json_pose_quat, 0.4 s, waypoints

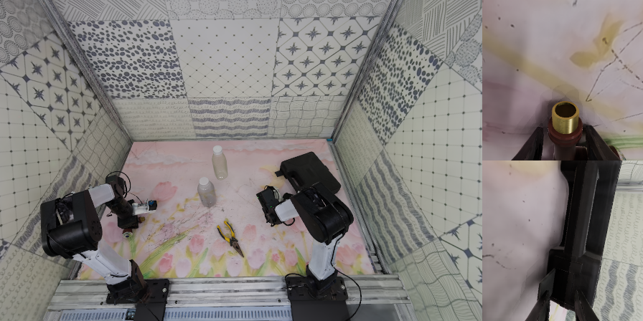R 333 -294 39, 59 -69 -42, 28 -31 91, 22. L 257 398 15, 0 0 -100, -93 -36 0, 40. Camera -129 -58 879, 63 0 -77, -1 -100 -1
{"right": {"position": [0.333, -0.294, 0.039], "rotation": [0.507, 0.789, 0.295, 0.183], "gripper": 0.022}, "left": {"position": [0.257, 0.398, 0.015], "rotation": [0.000, -0.823, 0.567, -0.001], "gripper": 0.040}}

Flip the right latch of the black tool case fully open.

{"right": {"position": [0.333, -0.290, 0.024], "rotation": [0.496, 0.792, 0.304, 0.183]}, "left": {"rotation": [0.000, -0.824, 0.567, -0.002]}}
